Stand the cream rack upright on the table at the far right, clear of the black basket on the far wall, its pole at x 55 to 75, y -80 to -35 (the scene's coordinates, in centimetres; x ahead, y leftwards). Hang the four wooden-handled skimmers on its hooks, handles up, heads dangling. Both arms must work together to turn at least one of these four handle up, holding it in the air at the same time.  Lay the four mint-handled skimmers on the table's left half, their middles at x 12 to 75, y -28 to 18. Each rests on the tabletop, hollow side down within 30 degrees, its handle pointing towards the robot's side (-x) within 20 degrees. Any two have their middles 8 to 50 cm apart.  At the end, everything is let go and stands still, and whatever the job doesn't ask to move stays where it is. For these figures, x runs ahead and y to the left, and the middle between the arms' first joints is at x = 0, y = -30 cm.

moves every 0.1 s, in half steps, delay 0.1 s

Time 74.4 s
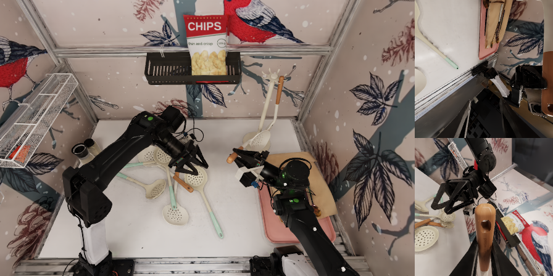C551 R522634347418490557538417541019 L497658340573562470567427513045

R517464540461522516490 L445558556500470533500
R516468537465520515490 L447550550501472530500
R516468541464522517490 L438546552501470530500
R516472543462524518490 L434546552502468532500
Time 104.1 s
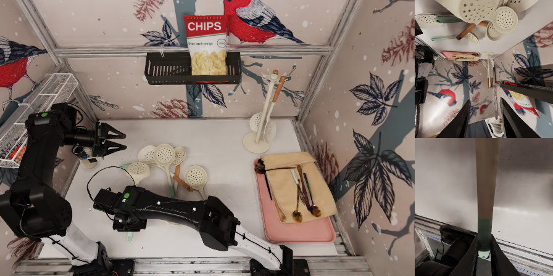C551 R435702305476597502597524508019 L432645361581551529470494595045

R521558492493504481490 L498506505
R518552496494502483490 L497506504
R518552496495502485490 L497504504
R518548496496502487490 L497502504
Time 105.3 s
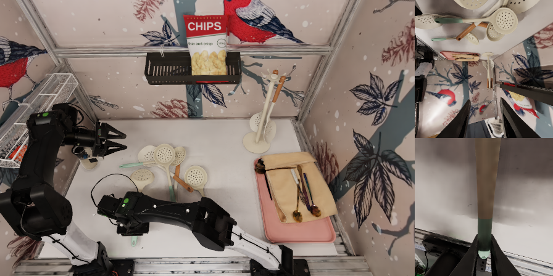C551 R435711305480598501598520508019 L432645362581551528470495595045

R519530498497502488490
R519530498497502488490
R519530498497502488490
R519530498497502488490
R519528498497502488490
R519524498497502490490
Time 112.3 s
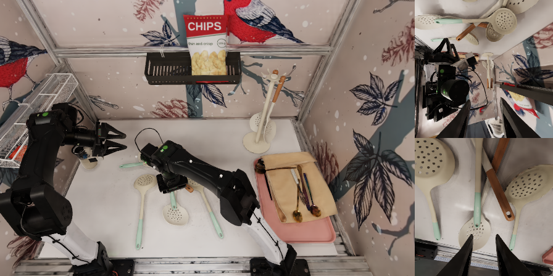C551 R471693338499600504595499533037 L432645362581551529470494595045

R498504501
R496502502
R496502502
R496502502
R496502502
R496502502
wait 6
R500504500
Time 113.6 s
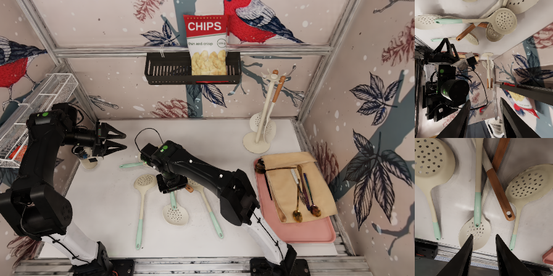C551 R471693339498600504595500533037 L432645362581551529470494595045

R500506500
R502504499
hold
hold
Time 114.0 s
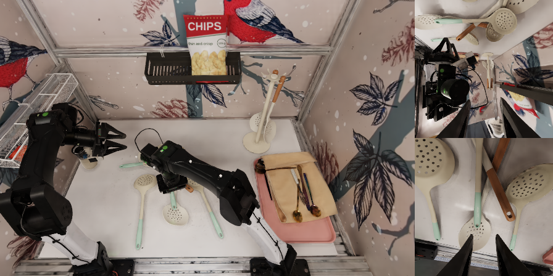C551 R471694339499600504595500532037 L432645362581551529470494595045

hold
R489528501499506498500
R479554501498510496500
R477562502498510496500
R478564504499510498500
R478548504501508502500
R481540502504508503500
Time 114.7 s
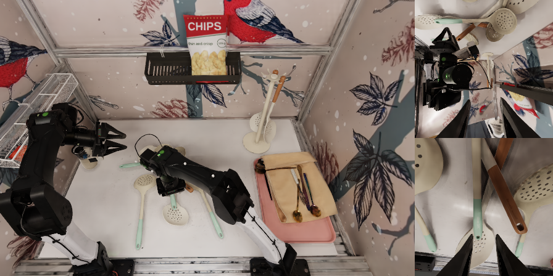C551 R469704340501600503596498528037 L432645362581551529470494595045

R484538499501506502500
R491538495
R493534495
R495530494
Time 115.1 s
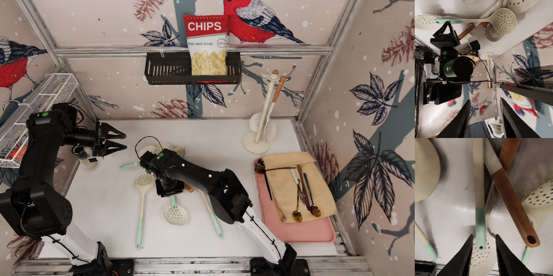C551 R468708341501600503597498526037 L432645362581551529470494595045

R495528494
R495528494
R497528493
R498526492
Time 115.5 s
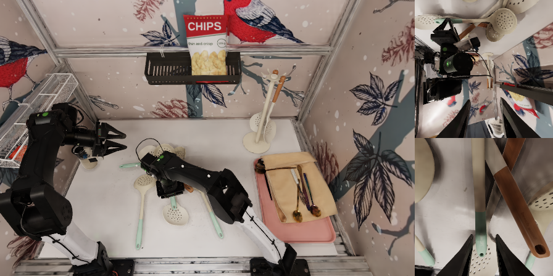C551 R467711341500600503597499526037 L432645362581551529470494595045

R498520492
R498514492
R498510492
R498510492
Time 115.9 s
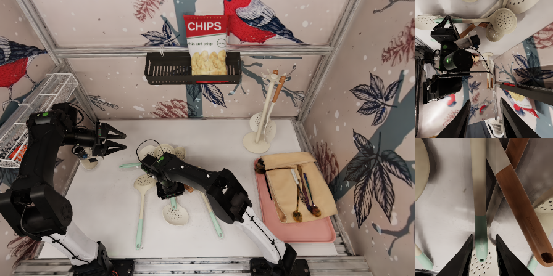C551 R467712341500600504597499526037 L432645362581551529470494595045

R500510491
R500508491
R500506491
R497504495
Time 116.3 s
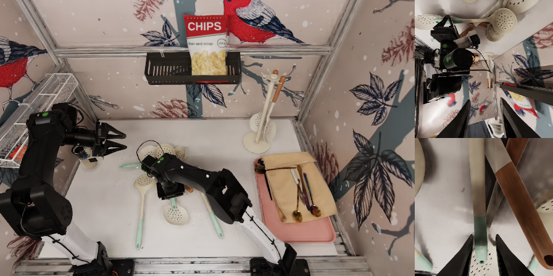C551 R467713341501600503597499525037 L432645362581551529470494595045

hold
hold
hold
R501498502502500499463
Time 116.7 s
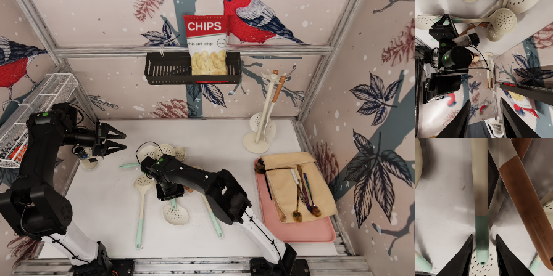C551 R467714340501600503597498525037 L432645362581551529470494595045

R501498502502500499463
R501498502502500499481
R501498502502500499481
R501498502502500499481
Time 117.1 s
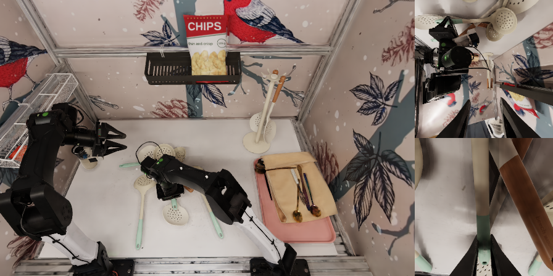C551 R467714340501600503597498525019 L432645362581551529470494595045

hold
hold
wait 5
R498468501502500504490 L511498490512508501500
R498438501503500507490 L520494481523518502500
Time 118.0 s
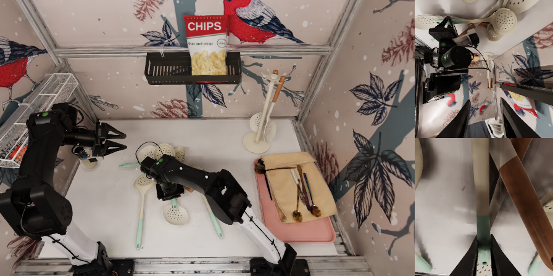C551 R467714340501600504597498525019 L432645362581551529470494595045

R496432502503500507490 L519494480524518504500
R495406503505500511490 L525490474530524503500
R495384503509500514490 L530488470534526501500
R496392502509500514490 L527490474529524499500
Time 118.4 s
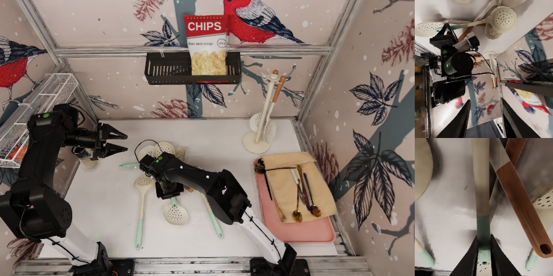C551 R467709340501600504597498525019 L434645359582551527480481596045

R499380498508500521490 L529490473531524500500
R500370496508500525490 L528488471536526500500
R498380496506500526490 L526490472530522499500
R497392490503500539490 L528488471538526500500
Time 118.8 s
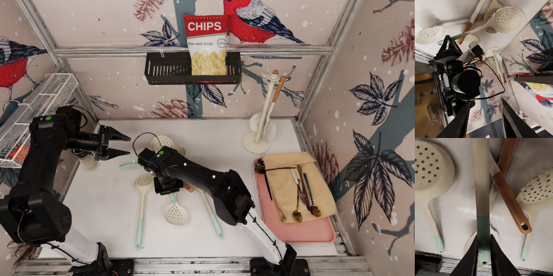C551 R467697340495600507597503525019 L438644356584549524491468594045

R498406486499498549490 L532488469542528500500
R498414483497498559490 L534488466547532500500
R485408492500498569490 L535486463550534498500
R473406500503498574490 L532486465553534499500
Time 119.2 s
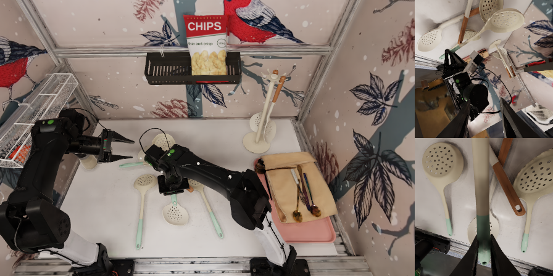C551 R470690334479598503595520524019 L442643351587546521505451587045

R466406499503496576490 L533490462552534497500
R464406495502494577490 L532490460554532496500
R465404492503494579490 L532488460554532496500
R466400494503496579490 L530488461556532497500
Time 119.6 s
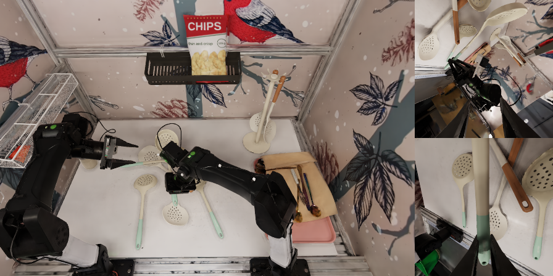C551 R470684332454589501587545522019 L446643345589542517517433573045

R468396493505496580490 L529486464558532496500
R466390494505494580490 L527490465557532495500
R470388492506494581490 L527490465557532495500
R472384493506494581490 L526492463556530493500
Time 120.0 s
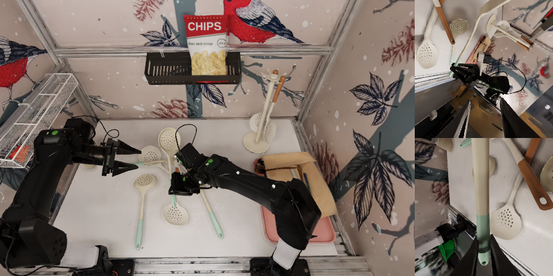C551 R470680329434575500574564519019 L449642340591539514526420554045

R476382492508494581490 L527492460556530493500
R476376492509492582490 L525492459558530492500
R479370488511492583490 L524490462558530492500
R482368486513492582490 L524492462557528490500
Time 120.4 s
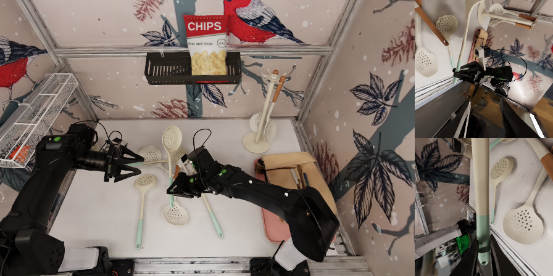C551 R468674327414552499551585514019 L453641333594534509531408525045

R487366486513492582490 L523492460557528490500
R490362485516492583490 L522494458557528490500
R495360485516494583490 L521492461559526489500
R500360482519494580490 L516494472544520490500
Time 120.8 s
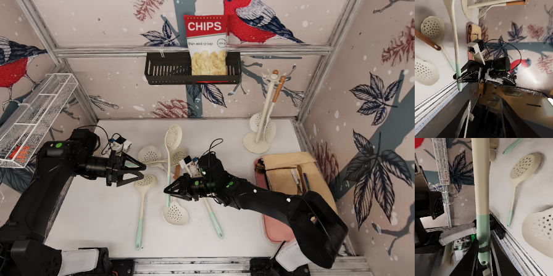C551 R467669325404529499529595510019 L455641328595531505531405501045

R505360482520494575490 L510494484529512491500
R507370481521494567490 L506494495518508491500
R508394485521494552490 L505496497512504492500
R510416484519494544490 L505496497507504492500
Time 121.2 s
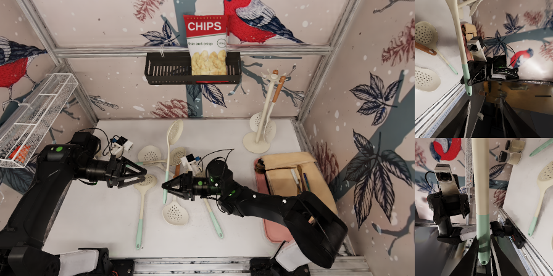C551 R466657325400501502501599510019 L456641325596529503529405487045

R511428481516494539490 L505498497505504493500
R512434479516494539490 L505496497506502495500
R511434477516494539490 L504496498
R511434477516494539490
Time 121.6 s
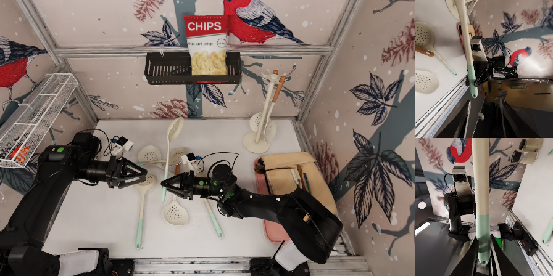C551 R466653324401489501490599509019 L457641325596527503527405484045

R513438480517496532490
R515444484517498525490
R515450484517498521490
R513458485517498516490
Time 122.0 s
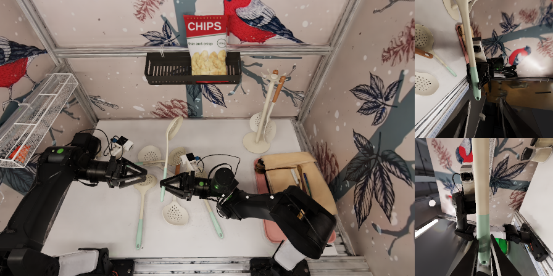C551 R466650323402482500482598510019 L457641325597526503526405483045

R513464485516498515490
R511466486515498513490
R512468488515498513490
R508472489513498509490
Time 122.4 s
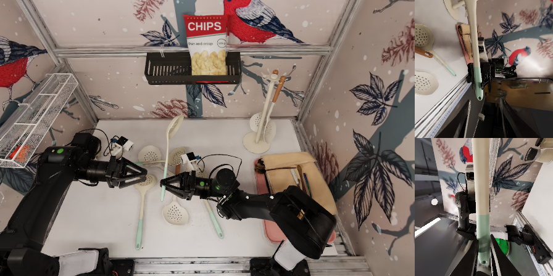C551 R466648323402479499479597512019 L457641325597526503526405484045

R506480490510498506490
R505486493506500504490
R505490496
R503492496
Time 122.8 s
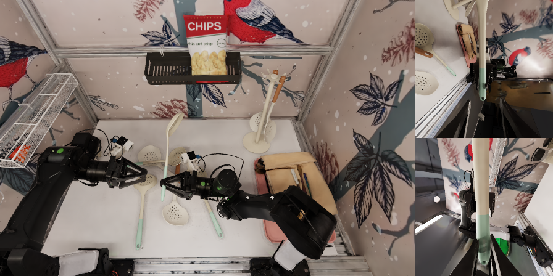C551 R467646322403476498476596515019 L457641325597526503526405484045

hold
hold
R498504501
R498504501
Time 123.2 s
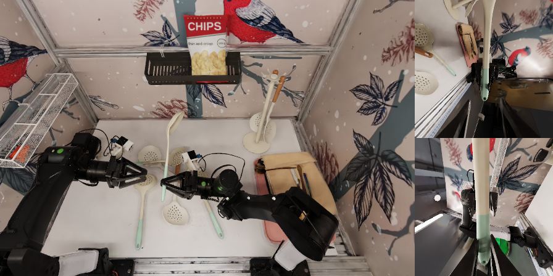C551 R467645321403475498475596517019 L457641325597526503526405484045

R498504501
R499504503
R499504503
R499504503
R499504503
R499504503
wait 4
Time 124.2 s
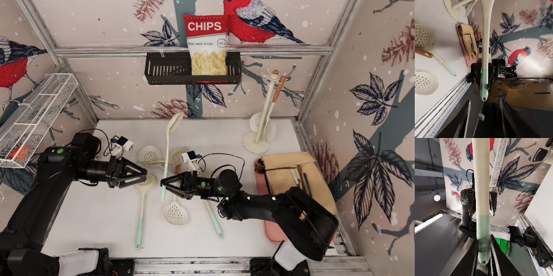C551 R467645321403476498476596516019 L457641325597526503526405484045

hold
L525504515
L545506525500502500500
L554510534
L547512546501498502500
L527512547501494502500
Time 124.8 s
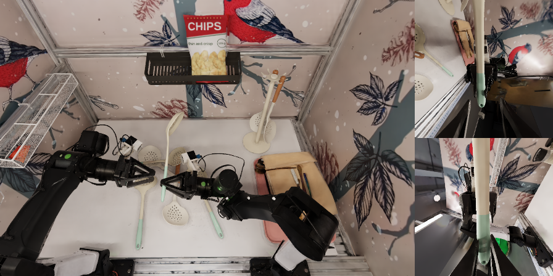C551 R467645321403476498476596516019 L465641326597526498525405482045

L525512539501492502500
L524518531499492503500
L527522523497494504500
L521514521501494502500
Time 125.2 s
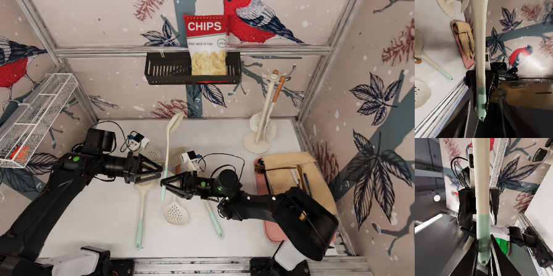C551 R467645321403476498476596516019 L469642328597526499526405483045

L519510520503494501500
L518510518504494500500
L517510516504494500500
L517510516504494500500
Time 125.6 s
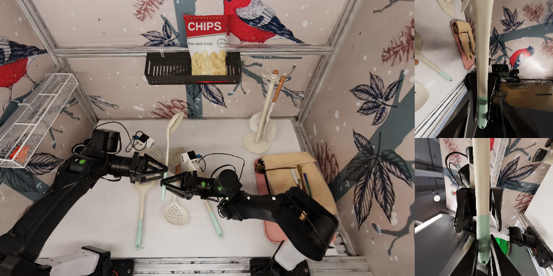C551 R467645321403476498476596516019 L472643329597526499526405484045

L512506516505494502500
L507504514505494502500
L502504514503496501500
L500506513
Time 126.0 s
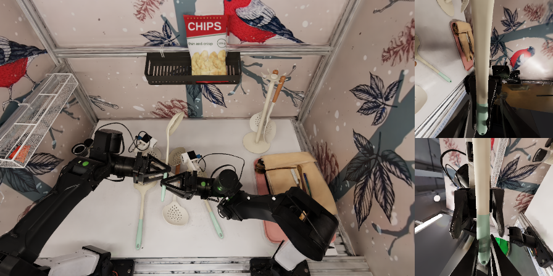C551 R467645321403476498476596516019 L473643329596526500526405484045

L500506513
L499504512
L499506512
L500506509
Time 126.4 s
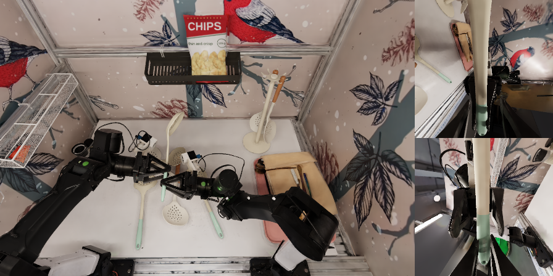C551 R467645321403476498476596516019 L474643330597526500526405482045

L501508506
L500508504
L499506503
L501504502
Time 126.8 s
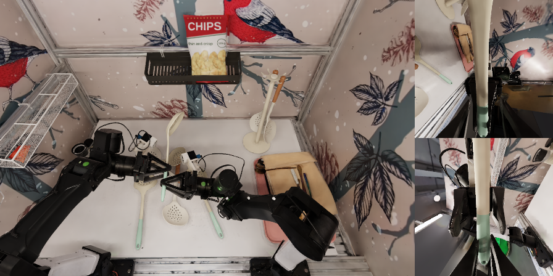C551 R467645321403476498476596516019 L474643331597526501526405482045

L501504502
hold
hold
hold
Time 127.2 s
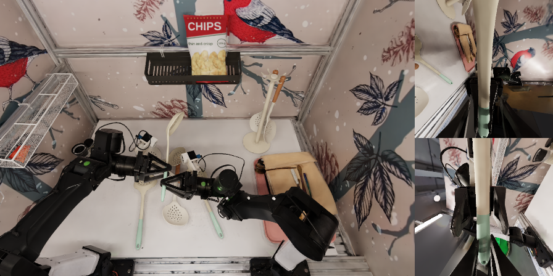C551 R467645321403476498476596516019 L474644331596526501526405483045

L499500498500500500460
L499500498500500500460
L499500498500500500475
L501498497502500499485
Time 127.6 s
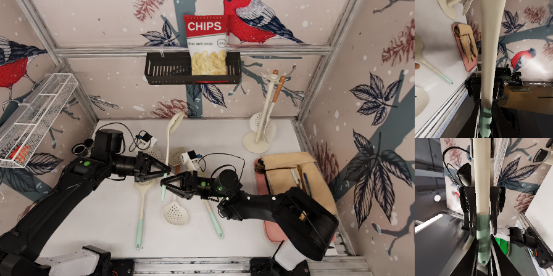C551 R467645321403475498475596517019 L474644331596527501527405483016

L501498497502500499485
L501498497502500499485
hold
L499496498
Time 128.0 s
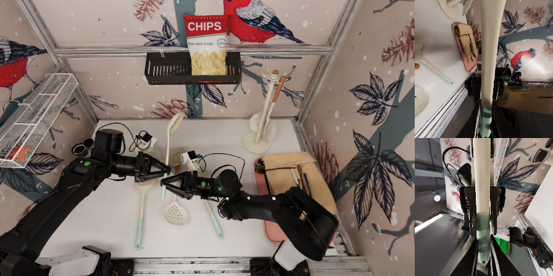C551 R467645322403476498476596516019 L474645331596527501527405483016

L499496498
L499496498
L499496498
L499496498
L499496498
L499496498
hold
hold
L500496500
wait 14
R500500500500500500528
R500500500500500500528
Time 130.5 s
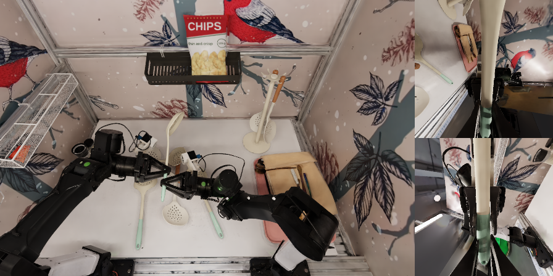C551 R467645321403476498476596516021 L474645331596527502527405483016

R500500500500500500523
hold
L501504502
L500504500
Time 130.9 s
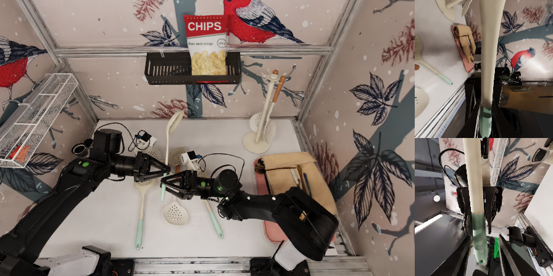C551 R467646322403476498476596516046 L473644331596526502526405481016

R525504501 L479500501
R549510501 L457496503
R565516497 L443514514503490510490
R574506493 L440542522504486518490
R559488485508496507500 L455556517501488520490
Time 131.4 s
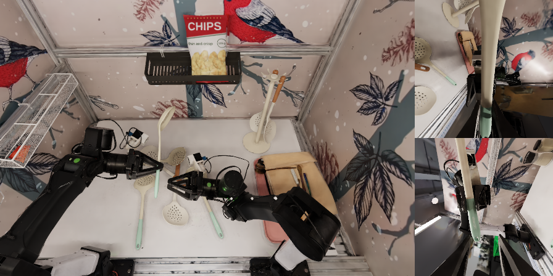C551 R474651324402479501480597513046 L466643333595529509530407479016

R539478479509494509500 L452568521500484527490
R522478481508494507500 L449578527501480530490
R514482482507494505500 L449576527501480529490
R513484485507496505500 L442584523498478532490
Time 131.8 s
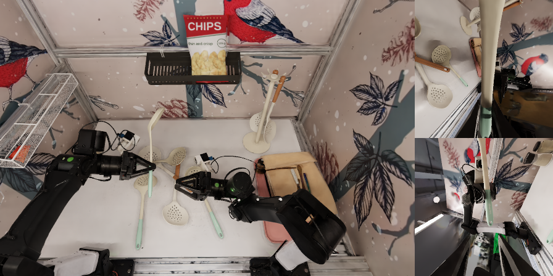C551 R478650323403478499478597514046 L459648337591538518541412478016

R512486488505498506500 L438588519497478535490
R511486490504500505500 L441582515498480532490
R510488493 L435582509497482535490
R506490495 L431580504498482537490
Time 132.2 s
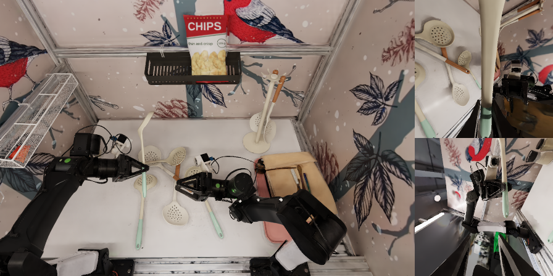C551 R479649321403476497476596515046 L450659341580552529558421482016

R504498498 L434574501497484535490
R500504500 L430576494495484536490
R498506501 L426578489493486537490
L427576486491486537490
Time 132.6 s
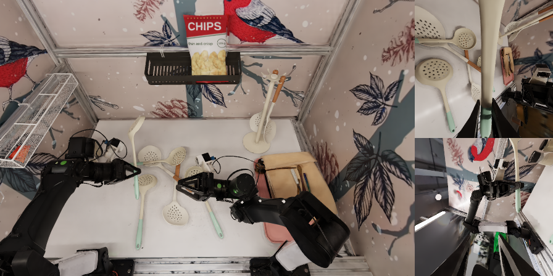C551 R479648321403475497475595516046 L441666342569563535570430486016

L425576478490488538490
L424576472488488539490
L425574469487490537490
L424572463484490536490
